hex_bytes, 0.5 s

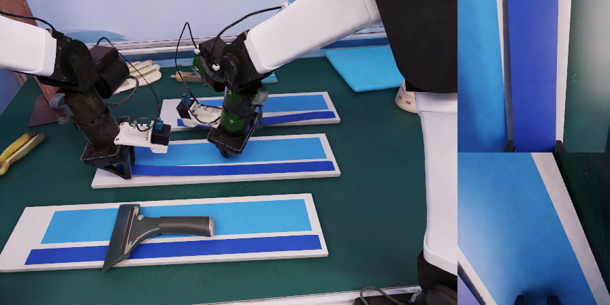R -16 437 438, -17 96 20, 41 -11 90, 18. L -217 431 386, 16 99 1, 3 1 -100, 26. Camera 462, -2 71 70, 100 3 0

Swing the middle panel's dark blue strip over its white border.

8DC86E75A79C8B67FCCD77DB8087B47F17FE8036F8
